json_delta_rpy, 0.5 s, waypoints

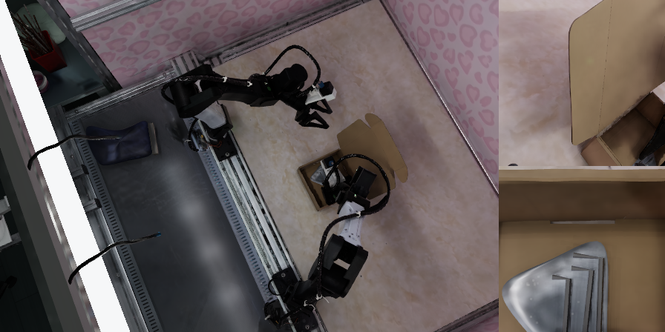R 264 -10 15, -2 53 -84, 100 2 -2, 26. L 321 161 136, 59 -73 -35, -62 -69 38, 62. Camera -79 -133 1386, 9 20 -98, 91 -42 0

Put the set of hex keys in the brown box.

{"right": {"position": {"x": 3.4, "y": -3.6, "z": 22.1}, "rotation": {"roll": -0.6, "pitch": -1.2, "yaw": -0.6}, "grip": 0.44}, "left": {"position": {"x": 0.1, "y": -0.7, "z": -1.2}, "rotation": {"roll": 0.0, "pitch": 0.2, "yaw": 0.0}}}
